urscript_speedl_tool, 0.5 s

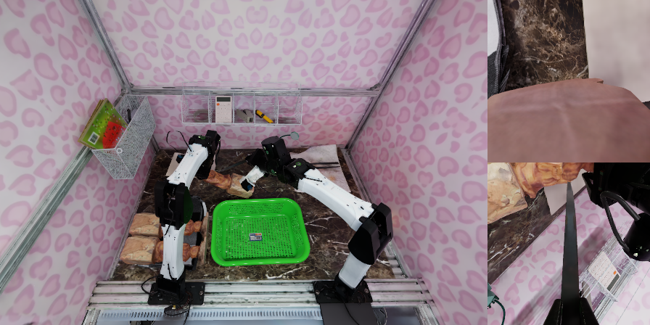R 18 608 528, -55 53 65, -64 -77 9, 15. L -201 747 573, -30 93 21, 16 -16 97, 53. Camera 889, -1 76 65, 100 1 0

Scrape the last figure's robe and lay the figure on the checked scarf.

speedl(in_tool([0.006, 0.006, 0.004, 0.01, 0.01, -0.01]), a=5) # right
rq_move(255) # right
speedl(in_tool([0.000, 0.000, 0.000, 0.00, 0.00, 0.00]), a=5) # left
rq_move(218) # left
